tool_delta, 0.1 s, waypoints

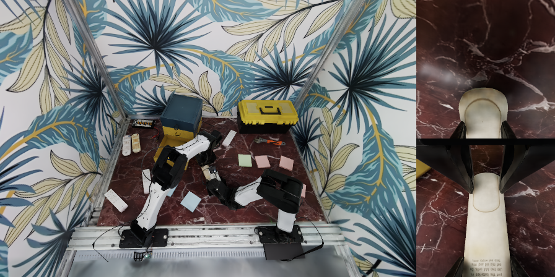R 63 888 386, -31 60 74, 92 -1 39, 44. L 28 872 468, -1 100 0, 92 1 40, 32. Camera 901, 4 80 60, 100 -5 0

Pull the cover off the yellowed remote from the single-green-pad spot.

R501500500500499500456 L499499502500499500489
